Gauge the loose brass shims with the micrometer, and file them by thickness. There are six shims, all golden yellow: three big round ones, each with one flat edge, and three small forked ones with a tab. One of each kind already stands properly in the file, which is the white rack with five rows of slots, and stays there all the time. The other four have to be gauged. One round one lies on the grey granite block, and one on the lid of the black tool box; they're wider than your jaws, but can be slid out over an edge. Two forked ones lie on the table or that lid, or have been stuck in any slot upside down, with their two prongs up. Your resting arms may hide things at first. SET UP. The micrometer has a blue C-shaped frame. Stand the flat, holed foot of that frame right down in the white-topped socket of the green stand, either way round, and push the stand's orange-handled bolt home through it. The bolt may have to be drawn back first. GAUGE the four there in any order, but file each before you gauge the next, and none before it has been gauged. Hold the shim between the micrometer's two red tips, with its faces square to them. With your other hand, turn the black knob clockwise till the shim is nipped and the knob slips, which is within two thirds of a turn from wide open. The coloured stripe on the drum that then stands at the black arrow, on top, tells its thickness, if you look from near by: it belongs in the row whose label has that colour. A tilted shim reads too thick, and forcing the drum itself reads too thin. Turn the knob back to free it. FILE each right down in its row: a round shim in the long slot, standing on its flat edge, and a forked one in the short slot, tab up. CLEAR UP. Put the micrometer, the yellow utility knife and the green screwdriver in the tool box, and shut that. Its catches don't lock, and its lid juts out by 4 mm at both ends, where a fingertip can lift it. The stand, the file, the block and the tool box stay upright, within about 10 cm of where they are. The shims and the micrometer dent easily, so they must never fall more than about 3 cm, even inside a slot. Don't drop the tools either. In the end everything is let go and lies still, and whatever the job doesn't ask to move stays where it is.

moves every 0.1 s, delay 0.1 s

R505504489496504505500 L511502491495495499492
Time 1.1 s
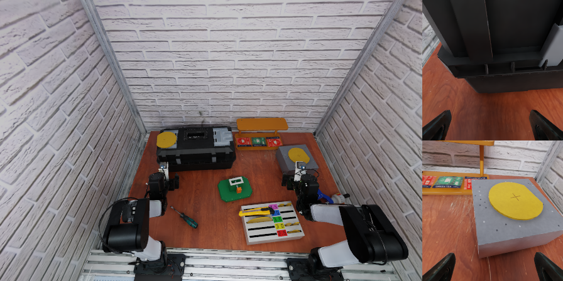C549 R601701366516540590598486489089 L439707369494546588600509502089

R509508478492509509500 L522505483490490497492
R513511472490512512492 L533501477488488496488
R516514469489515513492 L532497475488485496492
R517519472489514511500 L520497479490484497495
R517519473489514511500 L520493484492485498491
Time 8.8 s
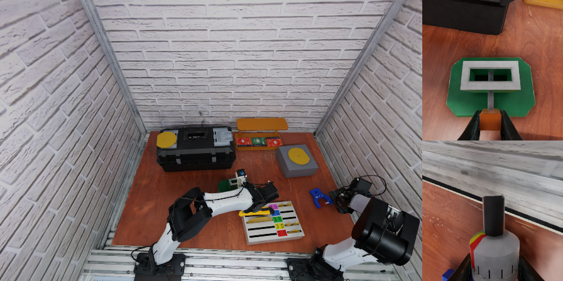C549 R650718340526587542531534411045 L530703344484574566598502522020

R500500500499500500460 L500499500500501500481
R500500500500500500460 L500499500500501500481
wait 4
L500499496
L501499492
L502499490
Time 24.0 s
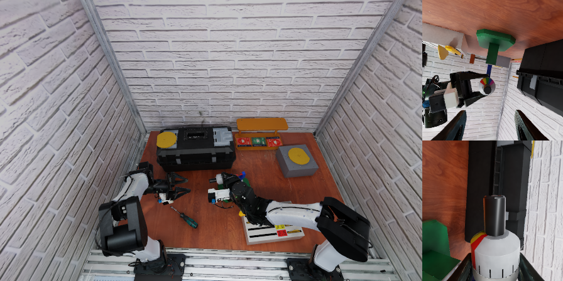C549 R511686351457535583490406534046 L471685342589540520471518594054

R504523498495499499490
R504521498495499499490
R504519498495500498490
R503517498495500498490
R504516498495500498490
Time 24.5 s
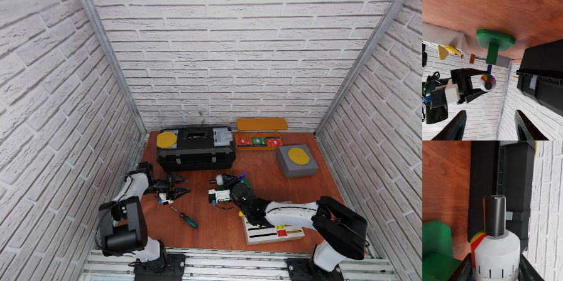C549 R512688351457534583490406534046 L471685342589540520471518594054

R504516498495500498490
R504516498495500498490
R503515498495500498490
R503514498496500497490
R503512497497500497490
R503511497497499497490
R503511498497499497490
R503511497497500497490
R502511497497500497490
R502511497497500497490
R503511498497500497490
R503511498497500497490
R503511498497500497490
R501505499499500499490
R500500500500500500490
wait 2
R500501499500500500517
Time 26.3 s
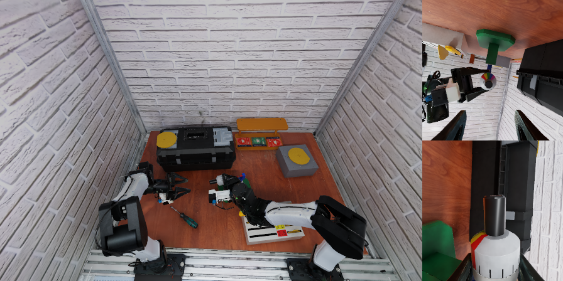C549 R512689351456535583491407535046 L471685342589540520471518594054

R500501500500500500517
R500500500500500500516
R497493502
R497493502
R497493502
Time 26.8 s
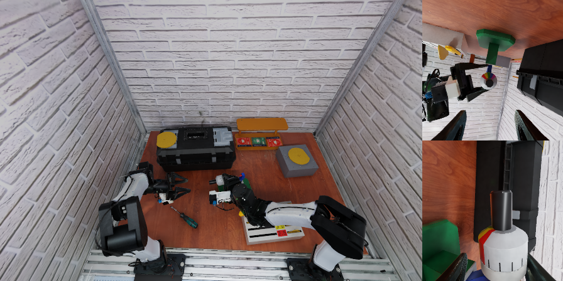C549 R512691350457537582491408537062 L471685342589540520471518594054

R497493503
R497493502
R497493502
R497493502
R497493502
R497493502
R497493502
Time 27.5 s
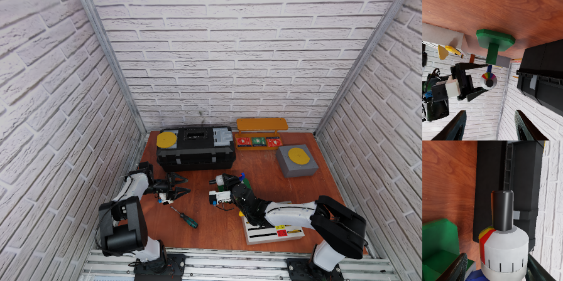C549 R512691351457537582489407536062 L471685342589540520471518594054

R498493502
R498493502
R498493501
R498493501
R499494501
R499495501
R499495501
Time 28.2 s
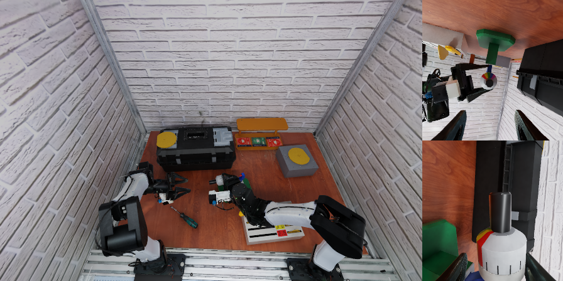C549 R512691351457537582490407536062 L471685342589540520471518594054

R499495501
R499496501
R500496500
R500497500
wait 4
R507494488
R513490477
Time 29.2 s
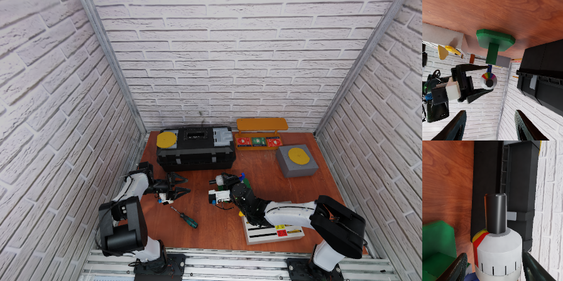C549 R512690351456535583491407535062 L471685342589540520471518594054

R521498471494502496488
R527513471488504490488
R531528476483506484480
R534539476480507481487
R531537477481506481480
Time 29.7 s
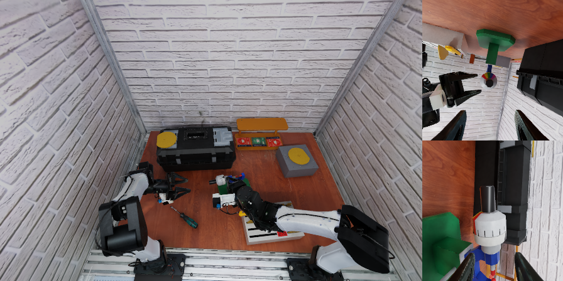C549 R518687342459544580488411543038 L471685342589540520471518594054

R526529478482505484486
R523522480484505485479
R522519481485505486486
R522520481486504486482
R524521481486504485489
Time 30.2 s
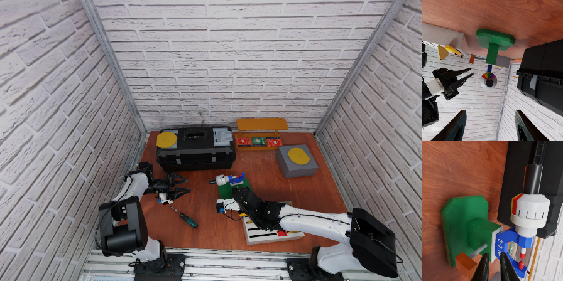C549 R524693337470563572479422559002 L471685342589540520471518594054

R524522481486504485500
R522520482486503486500
R518518485489502488500
R517519486489502489500
R517519487490502489500
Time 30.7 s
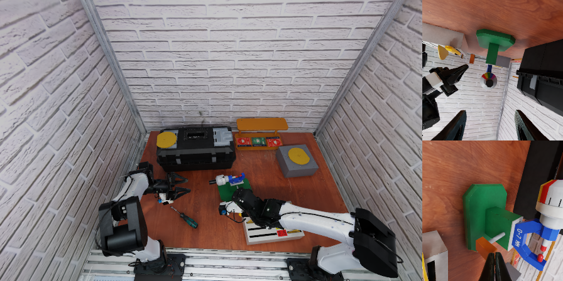C549 R528695333479572566475431568000 L471685342589540520471518594054

R516519488490502489500
R515519489490501490500
R515520490490501490500
R515520490491501490500
R513517492492501490500
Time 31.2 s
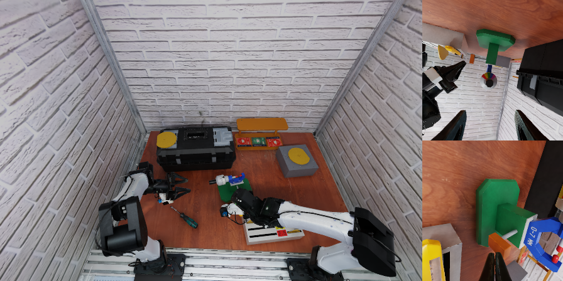C549 R531698331484579560472438573000 L471685342589540520471518594054

R512515494494502491500
R510513495495501493500
R510512496495501493500
R510511496496501494500
R510511496496501494500
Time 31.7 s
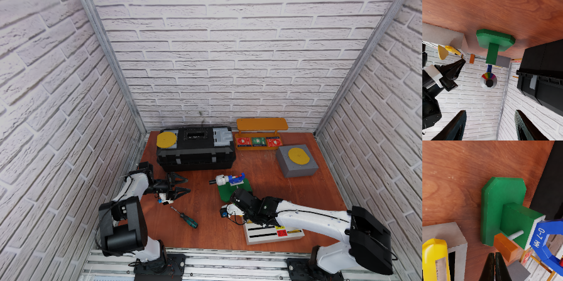C549 R531699330486580558471441575000 L471685342589540520471518594054

R510511495496501494500
R510511495496501494500
R508510496496500494500
R506507497498500496500
R503503498
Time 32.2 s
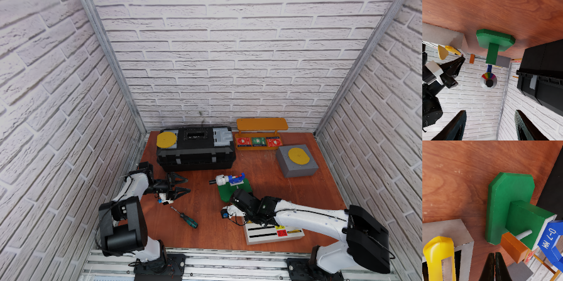C549 R533702329491583555469445577000 L471685342589540520471518594054

hold
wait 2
R499499506
R497499512
R495499517
R493499520
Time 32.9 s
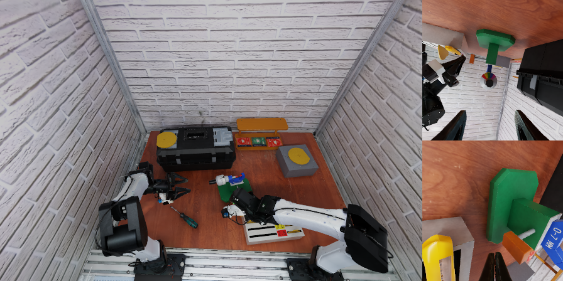C549 R534702331492583555469445578000 L471685342589540520471518594054

R492499518
R492499516
R491498514
R492498511
R492496512502498502500
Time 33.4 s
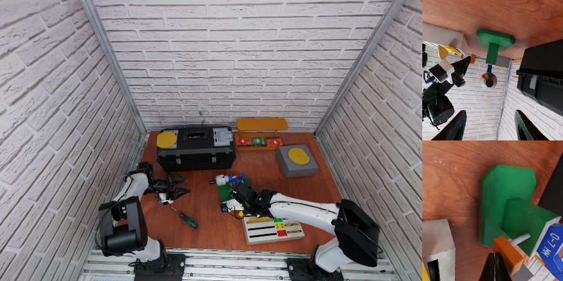C549 R533703336493584554469447579000 L471685342589540520471518594054

R492496513502499502500
R491495515502499502500
R491495516502499502500
R492495512502499502500
R493495509502498502500
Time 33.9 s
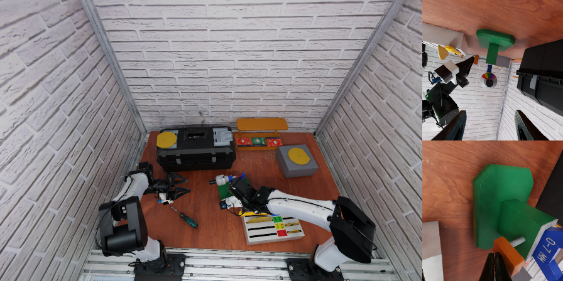C549 R532703339493584554469447579000 L471685342589540520471518594054

R493495507503498502500
R494496507503499502500
R494496507503499503500
R494496507503499503500
R494496507502499503500
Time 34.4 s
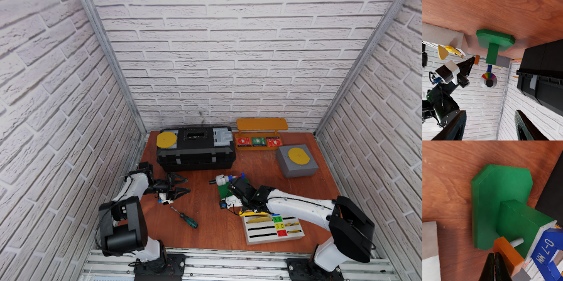C549 R532703340493584554468447579000 L471685342589540520471518594054

R494496505502499502500
R496497503
R496497504
R496497504
R496497503
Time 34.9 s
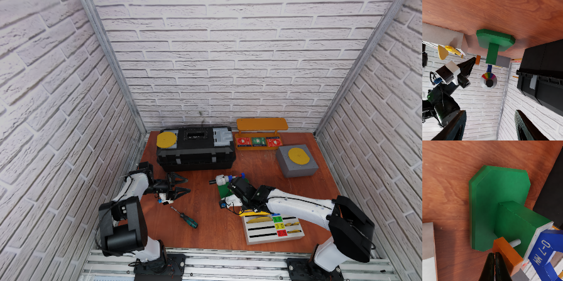C549 R532703340492584554467447578000 L471685342589540520471518594054

R496497503
R497496504
R497496503
R499487494
R502477485
R514475477498501501514
R527475470493502499507
R545488464485502494507
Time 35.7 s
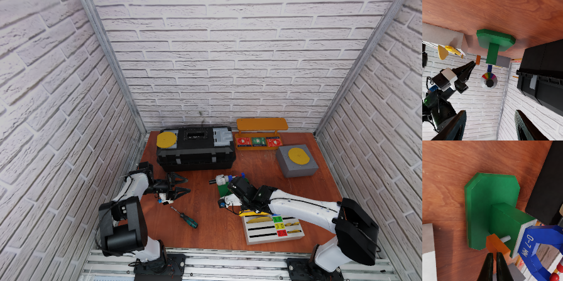C549 R530697339487582556470443576006 L471685342589540520471518594054

R554504459478501490500
R556514457475501488500
R559515454474500488507
R560513452474500489507
R561511451474500490500
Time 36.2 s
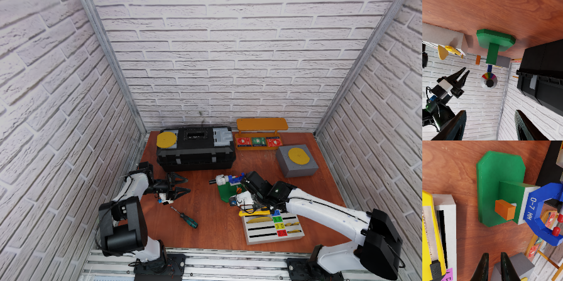C549 R544690334490588546474453584016 L471685342589540520471518594054

R563513449473500490506
R562517445472499490506
R549520449475498490500
R545519448475498491500
R547519447475498492500
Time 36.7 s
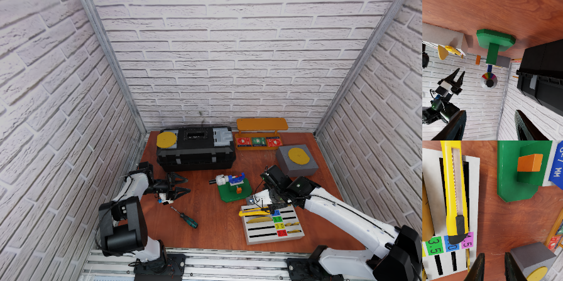C549 R559688329493594534476465591021 L471685342589540520471518594054

R554518444474500492500
R555517442474500493500
R550519441474500494500
R545521441474500494500
R539522443475499495500
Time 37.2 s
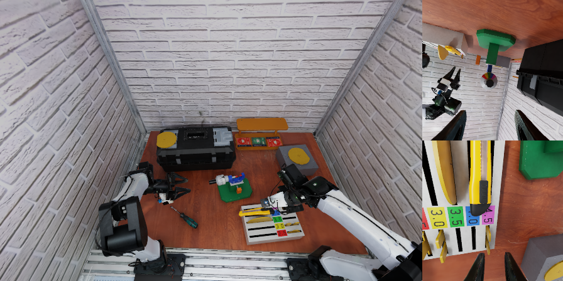C549 R575689323496597522482477596021 L471685342589540520471518594054

R531519446477499496500
R526518449479500497500
R521518451480500497500
R519518452480501498500
R516517454481501498500
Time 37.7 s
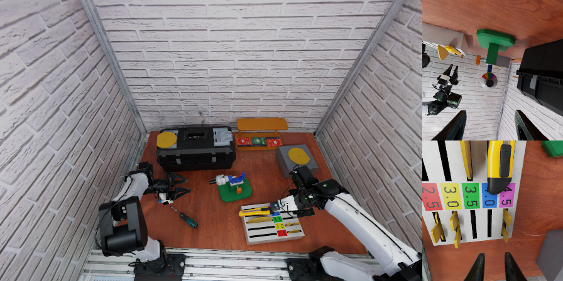C549 R583691319499599516485484598021 L471685342589540520471518594054

R515516455482501498500
R513515455482501499500
R513515455482501499500
R512515456482501499500
R509514456482500499500
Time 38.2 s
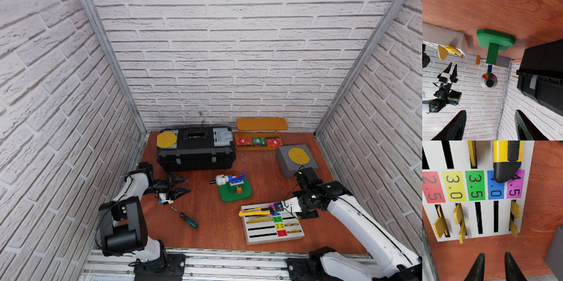C549 R587693317500599515489485598021 L471685342589540520471518594054

R506513457482499499500
R504512458483499500500
R504512458483499500500
R504512459483499500500
R504512459483499500500
